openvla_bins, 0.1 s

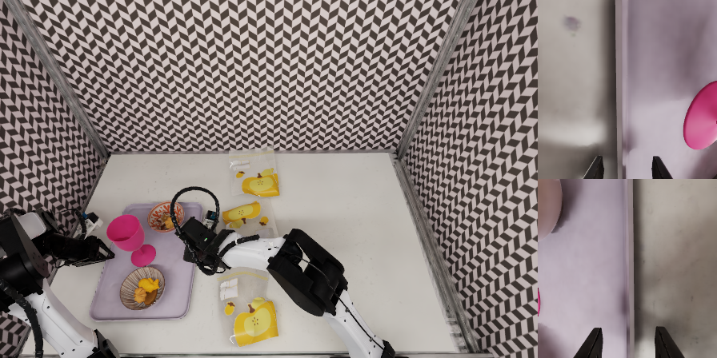R -211 218 909, -41 23 88, 90 27 35, 34. L -486 233 912, 46 41 79, 88 -32 -35, 33. Camera 868, -1 -64 -77

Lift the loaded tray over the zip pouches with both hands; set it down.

128 129 129 128 128 128 86 128 128 128 128 128 128 87
